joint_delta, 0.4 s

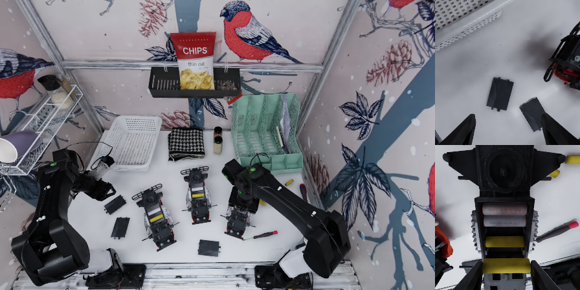R joints 38 85 72 -74 6 55, 213 -155 140, 7 -3 -100, -30 -95 0, 49. L joints 28 80 69 -66 20 55, 272 379 160, 33 -21 -92, -49 -87 2, 69. Camera -117 -41 903, 64 -2 -77, 1 -100 3

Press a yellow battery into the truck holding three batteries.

R503498468532496507493 L500500500500500500501
